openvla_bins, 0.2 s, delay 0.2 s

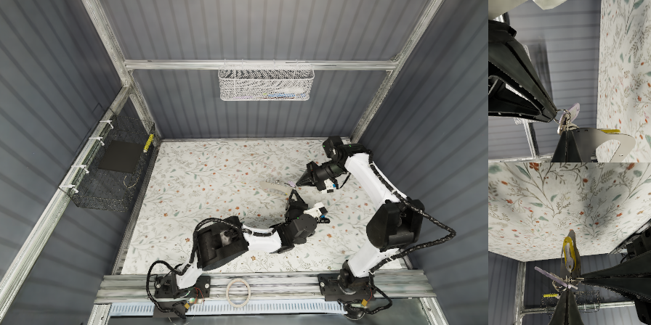R 220 85 815, -69 46 56, -6 74 -67, 1. L 198 119 815, 9 -75 65, -7 65 76, 2. Camera 900, 0 -61 -79

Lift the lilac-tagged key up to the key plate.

128 126 128 130 127 129 0 128 129 129 127 127 129 0
